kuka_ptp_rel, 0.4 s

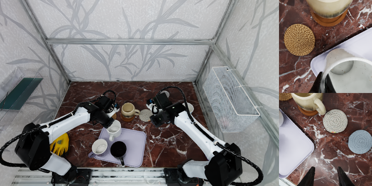R joints 29 75 63 -55 -3 -6, 259 -158 173, 32 23 -92, 57 -82 0, 40. L joints -33 88 63 -47 -1 8, 277 124 113, 25 -15 -96, -65 -76 -5, 7. Camera -124 -62 877, 64 0 -77, 0 -100 0

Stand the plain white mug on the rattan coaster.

R: GRIP(39.7)
L: PTP_REL {A1 5.28, A2 6.10, A3 6.05, A4 -0.36, A5 -0.28, A6 -0.74}
L: GRIP(0.0)
